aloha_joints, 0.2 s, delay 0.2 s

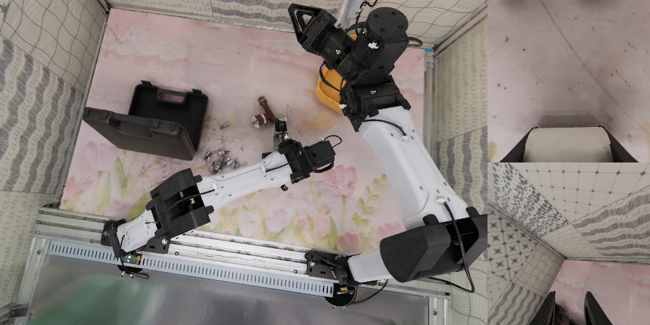R joints 19 109 93 9 -26 42, 530 -54 319, 71 69 -12, 42 -56 -72, 27. L joints -60 137 114 -63 -15 -71, 280 -83 21, 25 7 -97, 22 -98 -1, 60. Camera 140 3 738, 17 2 -99, 14 -99 0
[-1.039, 2.385, 1.988, -1.103, -0.266, -1.240, 0.67, 0.324, 1.900, 1.623, 0.151, -0.449, 0.740, 0.30]

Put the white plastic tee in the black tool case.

[-1.039, 2.361, 2.065, -1.271, -0.262, -1.293, 0.21, 0.324, 1.900, 1.623, 0.151, -0.449, 0.740, 0.30]
